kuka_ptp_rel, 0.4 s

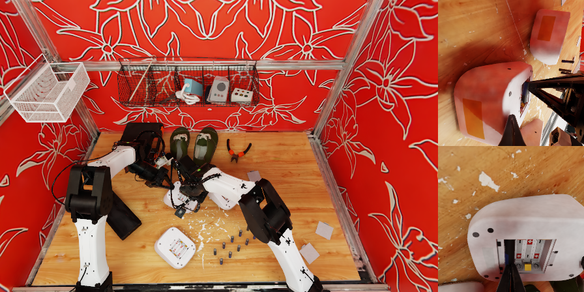R joints 46 129 101 -41 -2 -108, 362 66 45, 23 28 -93, 40 84 35, 0. L joints -6 127 97 -65 45 18, 388 146 68, -14 -70 -70, -31 -64 70, 0. Camera -110 -45 873, 67 0 -75, 0 -100 0

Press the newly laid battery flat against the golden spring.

R: PTP_REL {A1 -0.07, A2 1.40, A3 0.09, A4 -0.36, A5 -0.63, A6 -0.07}
L: PTP_REL {A1 -0.12, A2 0.15, A3 0.25, A4 -0.25, A5 -0.01, A6 0.22}
